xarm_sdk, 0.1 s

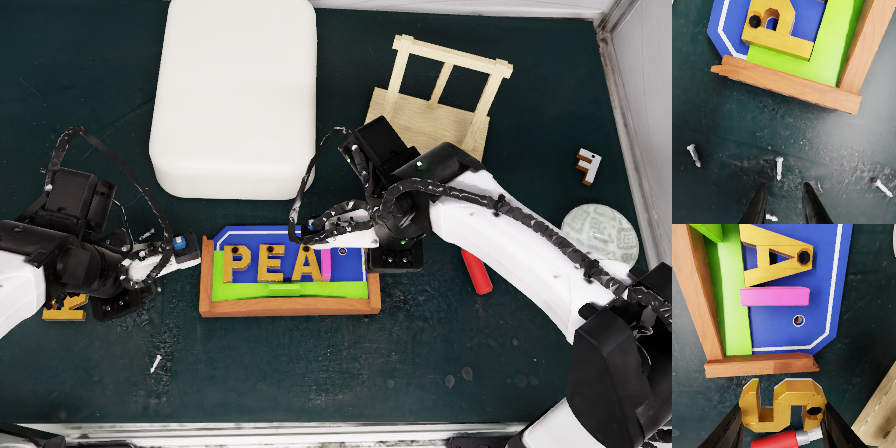R 278 -118 94, 8 6 -99, 100 0 8, 53. L 238 200 60, 14 -31 -94, -95 -29 -5, 26. Camera -5 5 860, 38 -7 -92, -3 -100 7
right.set_servo_cartesian([278.2, -117.5, 93.7, 175.5, -3.5, 90.3])
right.set_gripper_position(484)
left.set_servo_cartesian([237.9, 199.8, 60.0, -177.0, -20.1, -74.0])
left.set_gripper_position(234)

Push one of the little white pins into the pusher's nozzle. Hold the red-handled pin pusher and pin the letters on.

right.set_servo_cartesian([284.2, -97.7, 87.2, 174.6, -4.0, 89.9])
right.set_gripper_position(107)
left.set_servo_cartesian([241.5, 204.0, 49.4, -175.5, -23.7, -75.1])
left.set_gripper_position(230)
